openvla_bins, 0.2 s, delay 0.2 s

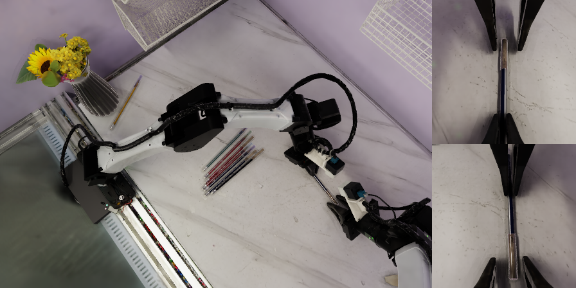R 325 159 749, -42 -33 85, 82 -53 20, 29. L 271 76 777, 38 77 50, -83 53 -19, 5. Camera 779, 0 -30 -96

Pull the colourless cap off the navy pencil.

128 128 130 128 128 128 78 128 128 128 128 128 128 0
